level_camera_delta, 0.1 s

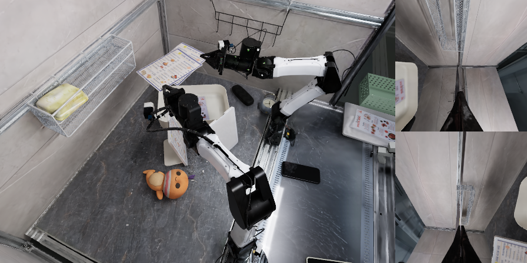R 23 578 807, -97 -4 25, -2 100 7, 1. L -113 574 620, -51 -2 86, -1 -100 -3, 0. Camera 955, 0 80 60, 100 0 0

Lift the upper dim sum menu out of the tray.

R506493493511491499499 L494454470509495509499
